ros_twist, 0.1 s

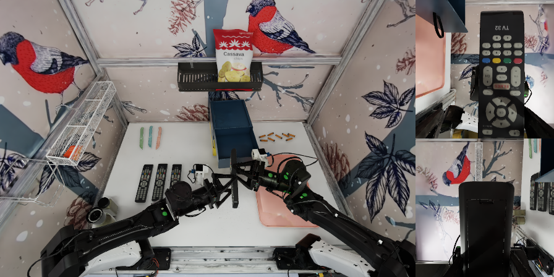R 225 -40 295, 31 95 -1, -1 -1 -100, 48. L 178 -21 278, 41 -91 -5, 2 -5 100, 90. Camera -116 53 880, 64 1 -77, 0 -100 -1

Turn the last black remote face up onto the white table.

right_twist: {linear: {x: 0.000, y: 0.000, z: 0.000}, angular: {x: 0.00, y: 0.00, z: 0.00}}
right_gripper: {position: 0.030}
left_twist: {linear: {x: -0.002, y: -0.003, z: 0.006}, angular: {x: 0.00, y: 0.00, z: 0.00}}
left_gripper: {position: 0.090}
